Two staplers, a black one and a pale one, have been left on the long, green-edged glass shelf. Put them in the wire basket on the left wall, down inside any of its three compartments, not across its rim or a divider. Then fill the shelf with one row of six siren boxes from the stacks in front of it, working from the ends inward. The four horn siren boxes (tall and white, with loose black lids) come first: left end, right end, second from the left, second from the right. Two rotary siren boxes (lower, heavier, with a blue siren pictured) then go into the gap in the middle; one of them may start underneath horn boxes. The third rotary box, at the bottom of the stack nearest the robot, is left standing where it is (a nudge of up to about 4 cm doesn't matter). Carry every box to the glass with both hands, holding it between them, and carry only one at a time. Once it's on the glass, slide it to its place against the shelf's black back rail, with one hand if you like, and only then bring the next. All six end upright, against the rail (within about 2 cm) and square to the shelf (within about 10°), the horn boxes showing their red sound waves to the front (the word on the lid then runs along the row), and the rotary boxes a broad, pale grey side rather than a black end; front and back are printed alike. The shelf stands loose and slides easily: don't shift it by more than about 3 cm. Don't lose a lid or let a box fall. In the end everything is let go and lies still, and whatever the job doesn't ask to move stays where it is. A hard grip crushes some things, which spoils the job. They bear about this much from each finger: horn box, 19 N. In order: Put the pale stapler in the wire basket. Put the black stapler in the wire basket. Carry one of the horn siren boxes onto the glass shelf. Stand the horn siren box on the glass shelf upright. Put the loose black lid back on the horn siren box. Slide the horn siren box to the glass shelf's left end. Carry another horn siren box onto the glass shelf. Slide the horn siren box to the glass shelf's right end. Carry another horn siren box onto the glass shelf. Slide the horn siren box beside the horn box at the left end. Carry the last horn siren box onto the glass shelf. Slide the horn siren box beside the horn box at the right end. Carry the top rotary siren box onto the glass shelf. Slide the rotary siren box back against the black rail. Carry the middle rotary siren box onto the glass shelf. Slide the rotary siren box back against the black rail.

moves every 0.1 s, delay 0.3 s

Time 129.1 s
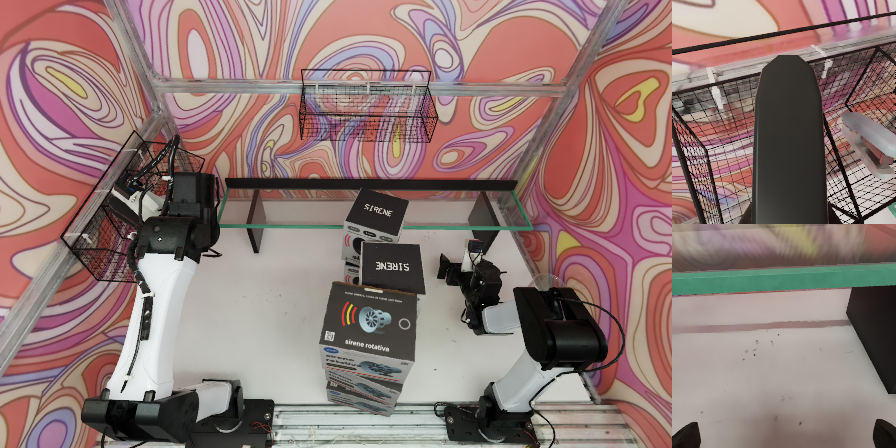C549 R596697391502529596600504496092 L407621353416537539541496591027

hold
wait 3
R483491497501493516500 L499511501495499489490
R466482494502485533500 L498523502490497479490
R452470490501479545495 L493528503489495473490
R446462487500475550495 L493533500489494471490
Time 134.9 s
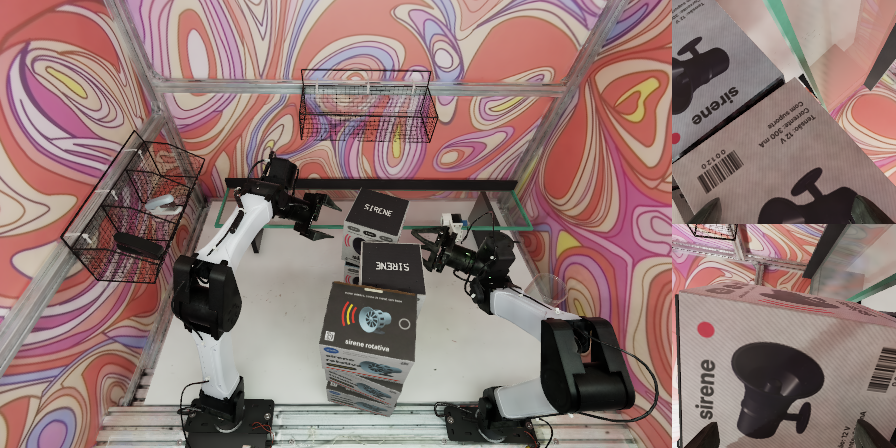C549 R550656373411499545506599514072 L504659389580558516530439574069

L510493498503503496500
L509494498503503496500
L508494498502503497500
L505494499502502498500
L502495500
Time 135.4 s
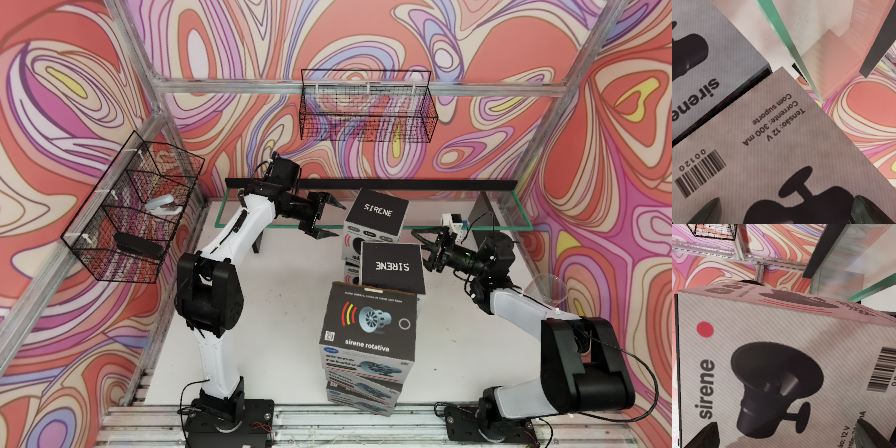C549 R550656373411499545506599514072 L507658390583554514528437572069

L501496501
L500497501
L500497501
L500497501
L500498501
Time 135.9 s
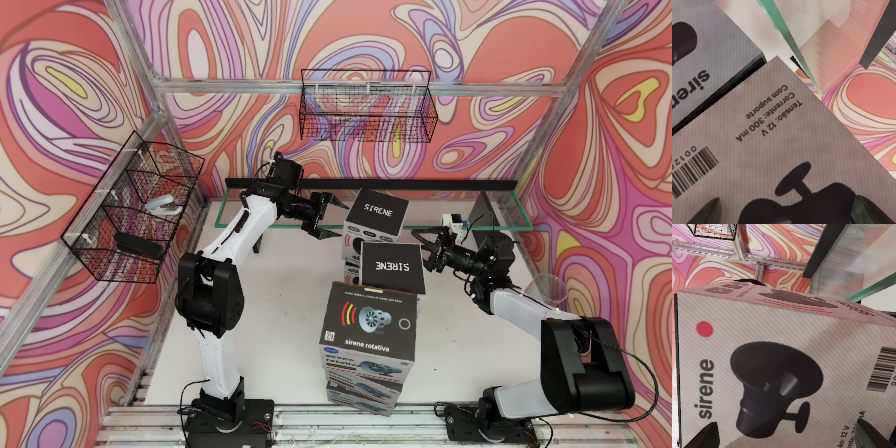C549 R550656373411499545506599514072 L509657389585551513528436571069

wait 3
R494500503 L505500498
R489500505 L511500496
R485500507 L515500494
R486500510 L516500494500500500500
R489499511 L513499491500501499500
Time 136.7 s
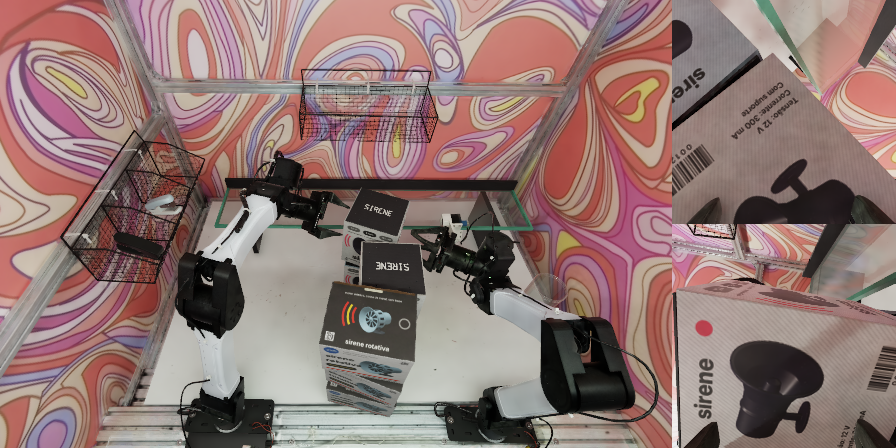C549 R549656373410499545506599514072 L510656389585551513528435571069

R492496509501501500500 L515499487499503498500
R491496506501499500500 L522495477498508495500
R488497505501497500500 L530491467497513493500
R484497502501496500500 L536486458496517491500
R481497501500495500500 L543482449496520488500
